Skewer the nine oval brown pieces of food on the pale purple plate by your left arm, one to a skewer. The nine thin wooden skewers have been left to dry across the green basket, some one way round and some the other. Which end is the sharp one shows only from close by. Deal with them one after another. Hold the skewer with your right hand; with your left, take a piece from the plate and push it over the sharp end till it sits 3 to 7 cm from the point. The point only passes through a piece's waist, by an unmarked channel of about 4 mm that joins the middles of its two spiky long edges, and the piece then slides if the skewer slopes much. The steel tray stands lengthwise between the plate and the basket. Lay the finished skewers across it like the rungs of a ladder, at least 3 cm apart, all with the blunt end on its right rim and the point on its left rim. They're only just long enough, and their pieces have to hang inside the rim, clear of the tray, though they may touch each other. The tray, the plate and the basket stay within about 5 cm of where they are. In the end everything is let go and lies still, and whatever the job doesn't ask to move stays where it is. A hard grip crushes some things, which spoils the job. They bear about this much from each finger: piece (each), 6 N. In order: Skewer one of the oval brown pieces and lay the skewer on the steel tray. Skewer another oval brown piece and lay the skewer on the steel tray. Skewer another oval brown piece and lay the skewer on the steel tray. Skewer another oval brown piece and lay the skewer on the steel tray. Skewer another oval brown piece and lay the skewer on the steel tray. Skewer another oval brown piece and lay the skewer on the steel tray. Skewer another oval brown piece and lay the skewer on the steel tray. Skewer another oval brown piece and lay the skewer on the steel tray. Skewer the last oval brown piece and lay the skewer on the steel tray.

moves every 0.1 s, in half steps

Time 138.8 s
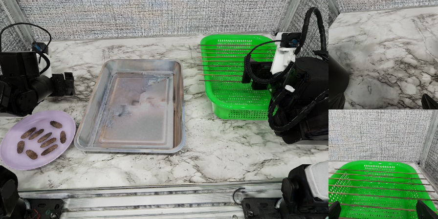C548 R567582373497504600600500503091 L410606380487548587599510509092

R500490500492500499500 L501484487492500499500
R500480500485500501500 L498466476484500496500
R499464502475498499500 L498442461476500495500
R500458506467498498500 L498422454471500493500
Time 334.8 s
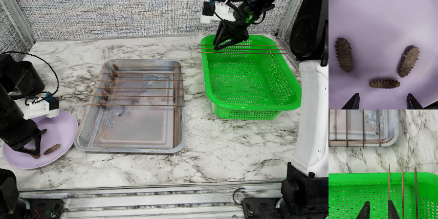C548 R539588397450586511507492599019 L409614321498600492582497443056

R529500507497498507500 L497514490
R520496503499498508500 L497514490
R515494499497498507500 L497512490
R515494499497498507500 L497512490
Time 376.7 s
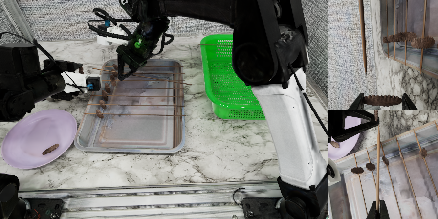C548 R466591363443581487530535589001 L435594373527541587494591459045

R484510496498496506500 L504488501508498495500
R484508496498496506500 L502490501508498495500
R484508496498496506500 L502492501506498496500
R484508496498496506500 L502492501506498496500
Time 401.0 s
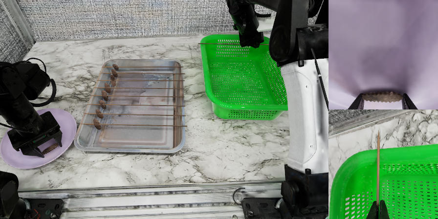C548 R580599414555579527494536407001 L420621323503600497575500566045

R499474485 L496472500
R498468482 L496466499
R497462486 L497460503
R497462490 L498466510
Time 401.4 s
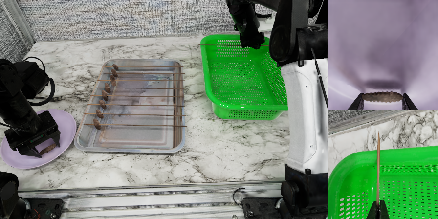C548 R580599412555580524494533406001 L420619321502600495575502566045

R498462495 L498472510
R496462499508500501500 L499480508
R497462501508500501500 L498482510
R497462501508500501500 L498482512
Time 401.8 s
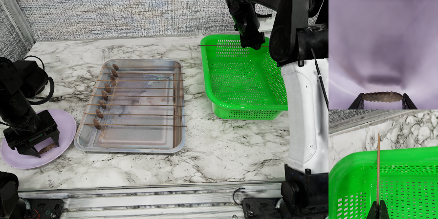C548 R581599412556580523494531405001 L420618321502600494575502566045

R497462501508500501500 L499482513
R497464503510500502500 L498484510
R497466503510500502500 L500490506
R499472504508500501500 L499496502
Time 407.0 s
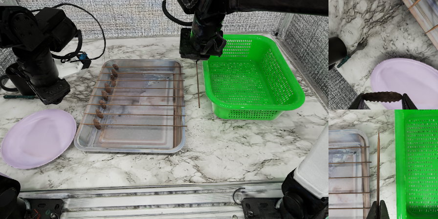C548 R519585375496587549600507496001 L422595350469590532562545435045

R410482479508436512500 L516490542527552514500
R408484478508436514500 L517488545529552513500
R405484479507436515500 L521488546532552512500
R403490478504436517500 L523486547534552511500
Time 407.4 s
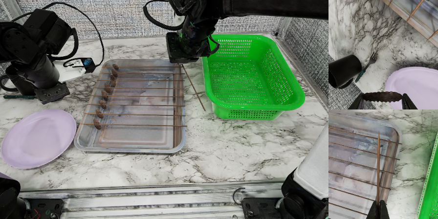C548 R507585372479587545597511524001 L423594355473583548542555428045

R403498480502436518500 L524486550538550508500
R400504481500436517500 L527484553540550507500
R398502483499434519500 L528482556542550503500
R393492483500434522500 L532480557544550502500
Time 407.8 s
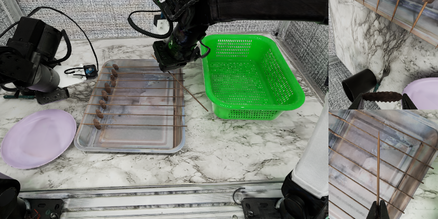C548 R497589370466588535588516545001 L423595359480576562525565429045

R392486485500434523500 L534476556546550498500
R393486483500434523500 L539474555546552496500
R395490477497434520500 L541468556547552494500
R400494471495434519500 L545464556550554493500
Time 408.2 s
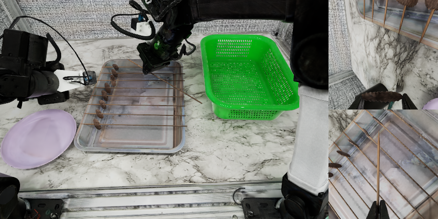C548 R482591369451585519568524569001 L424596366494564577509577437045

R408494467492436516500 L547462550550554493500
R431492467492450514500 L545464539541544492500
R444490468493456512500 L546468532537540493500
R453490467494460511500 L543466527533536493500
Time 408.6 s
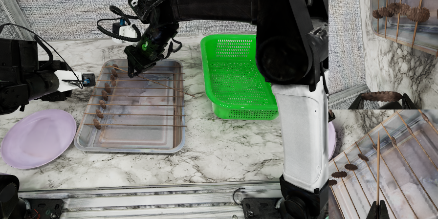C548 R472593368445583504551530581001 L427595371509552585501585448045

R451488471494464511500 L536472522531532492500
R457492473494466511500 L532476516526530493500
R468492471495474509500 L531478509522524493500
R474490473495478509500 L533480504519520494500
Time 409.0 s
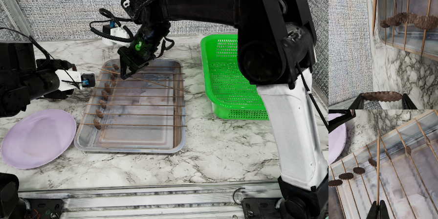C548 R467594367443582497541532585001 L429594374517546587498589454045

R475488476495478509500 L536482501517518496500
R469486480495478509500 L537488497513516494500
R469490480495478509500 L538490495513516494500
R472492477493478508500 L541490494513516494500
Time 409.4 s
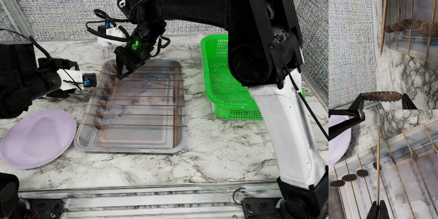C548 R464594366443582492535533588001 L431593374521542588496591458045

R479492475493482506500 L534492494510514495500
R483488477495486507500 L527490495508512495500
R487486478497490507500 L523490496508510495500
R488484481497490507500 L521490495508510497500
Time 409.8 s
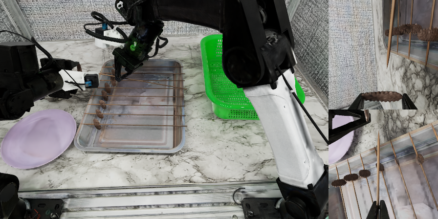C548 R463594365444582489532534588001 L433593374522541588496591459045

R487484482497492507500 L521492495508510497500
R489484483497492507500 L522492493508510497500
R488486487499492508500 L517494494506508496500
R493486491500494506500 L512494496503506497500
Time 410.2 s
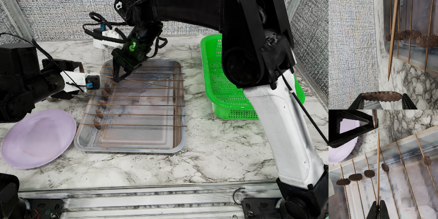C548 R463594364443581486530536588001 L435593374525539588496592460045

R495488496 L506494500
R498490499 L503496499
R499492502
R500496500
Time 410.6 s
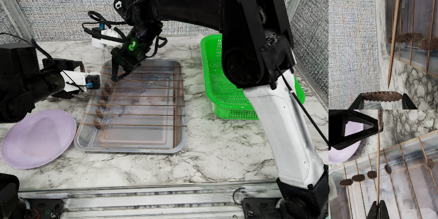C548 R462593363441580485527537589001 L436592374527538589496592462045

R502496501
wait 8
L499506497500500504500
L500508496503502510500
L500510494503504514500
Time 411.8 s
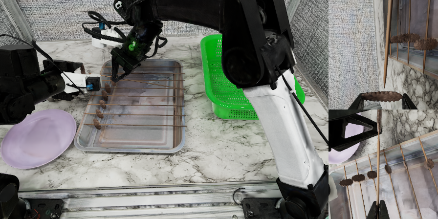C548 R462593363441580485527537589001 L436593373527539588494592461045

L499506497507504515500
L497500501508502514500
L497496503507502509500
L496492505506500507500
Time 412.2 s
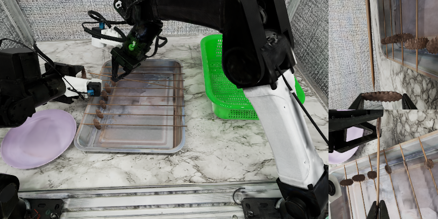C548 R462593363441580485527537589001 L436595372528540588489592462045

L495492507505500504500
L495492507506498502500
L495492507
R502504501 L498494506
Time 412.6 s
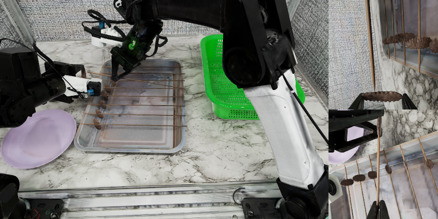C548 R462592363441580485527537589001 L436594372528539588488592463045

L496498505
L497502503
L497504501
L500504500
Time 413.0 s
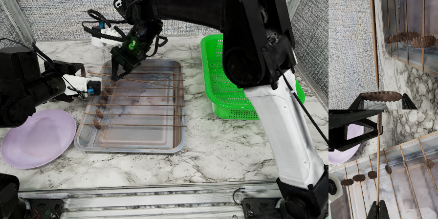C548 R462592363441580485527537589001 L436593373527537589488593465045

L498504499
L498504499
L501504498
hold
hold
hold
L500500500
L501498498
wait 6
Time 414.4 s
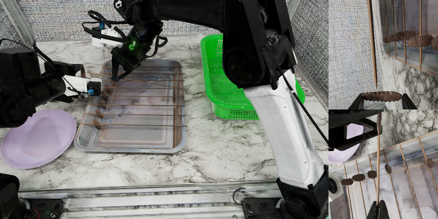C548 R462593363442580485527537589001 L436594373526538589488592464045

L502494501
L502494501
L502496501
L501496503
L501496503
L500496504
L500496504
L500496504
L500496504
L500496504
L500496504
L500496504
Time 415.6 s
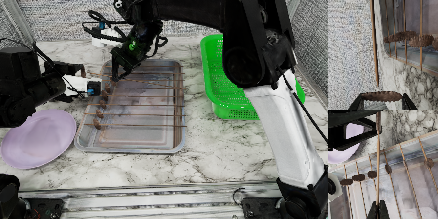C548 R462593363442580485527537589001 L436593373526538589488593464045

hold
hold
hold
hold
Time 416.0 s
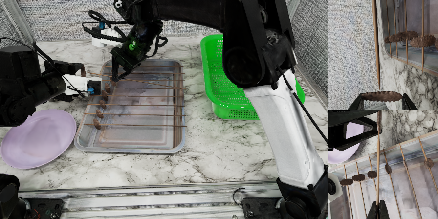C548 R462593363441580485527537589001 L436593373527538589488593464045

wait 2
L505498498
L508498497
L512498496
L510498495
L513498494
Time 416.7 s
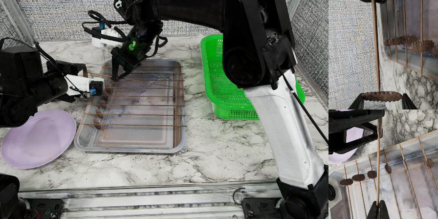C548 R462593363442580485527537589001 L438593372527538588488593464045

L511496493
L513498494
L513498494
L510498495
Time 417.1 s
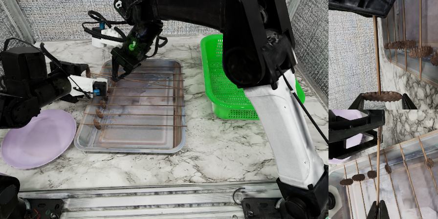C548 R462593363442580485527537589001 L440593372527538588488593464045

L512496496
L515498495
L512498496
L512500496
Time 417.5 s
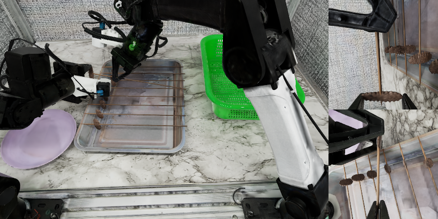C548 R462593363442580485528536589001 L442593371527538588488593464045

L511500498
L511500498
L511500498
L514500497
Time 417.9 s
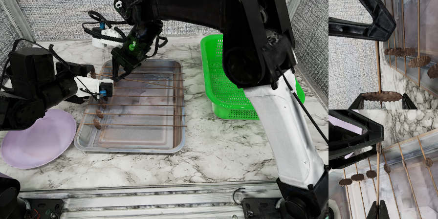C548 R462593363442580486528536589001 L444593371527538589488593464045

L514498497
R498498499 L514500497
R496498499 L514500497
R496498499 L511500498
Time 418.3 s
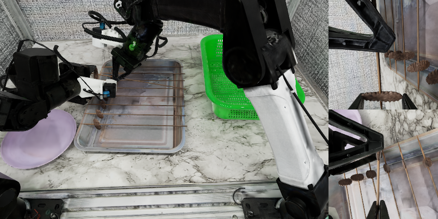C548 R462593363442580486528536589001 L446593370526538589488593464045

R496498499 L515498495
R496498499 L517498494
R498498499 L515498495
L513498494
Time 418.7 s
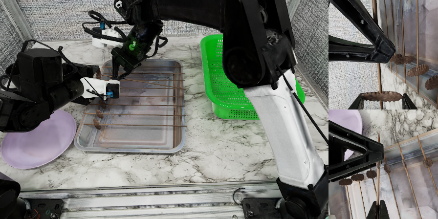C548 R462593363442580486528536589001 L448593370526538589488593464045

L514498492
L514498492
L511500493
L506500496
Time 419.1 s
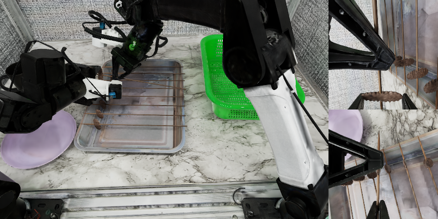C548 R462593363442580485528537589001 L450593369526537589488593465045

L503500497
hold
hold
L503500499499502502523
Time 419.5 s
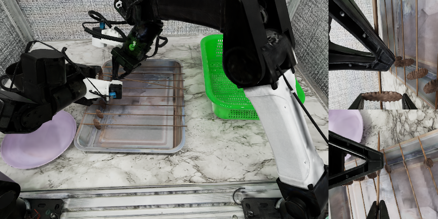C548 R462593363441580485527537589001 L450593369526537589488593465049

L501500498499502502523
L501500498499500502514
hold
hold
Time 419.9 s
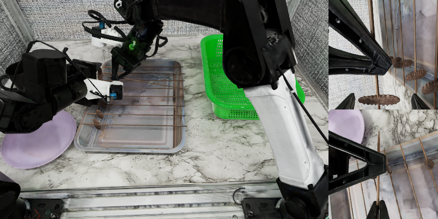C548 R462592363441579485527537589001 L451593369527538588487592464067

hold
L487488478500498500500
L478480457497498501500
L455484443483494504500
